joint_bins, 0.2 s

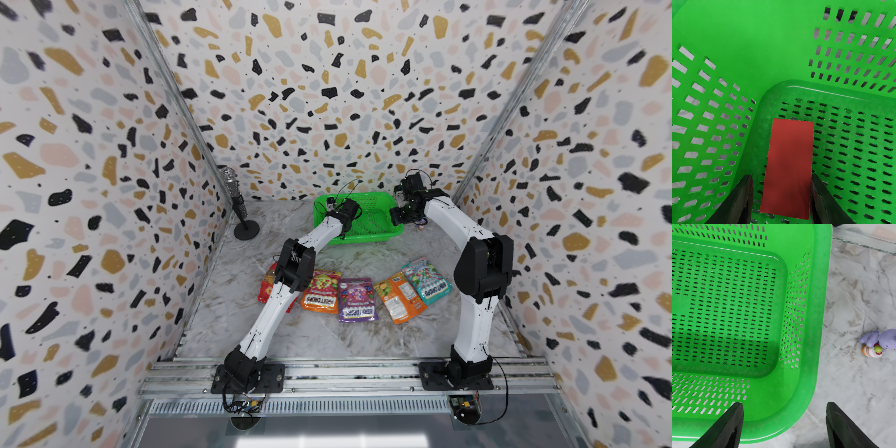R joints 14 121 109 -48 3 0, 511 -213 142, 45 1 -89, 19 -98 9, 56. L joints -32 156 139 -42 -33 -41, 578 69 35, 64 29 -71, 35 -94 -6, 40. Camera -57 64 791, 64 -2 -77, -1 -100 2

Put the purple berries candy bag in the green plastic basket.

138 108 102 137 139 120 153 124 101 99 146 115 133 110
